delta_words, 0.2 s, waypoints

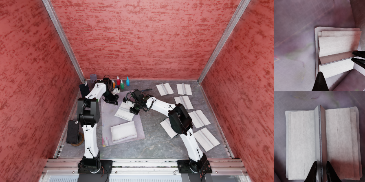R -33 854 497, -46 87 16, 38 3 92, 14. L -151 825 541, 39 92 -1, 87 -37 -34, 0. Camera 891, 1 77 63, 100 -1 0

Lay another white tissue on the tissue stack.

R left 2 up 5 away 2 tipaway 1 L right 20 down 4 near 2 tipaway 3 ccw 1
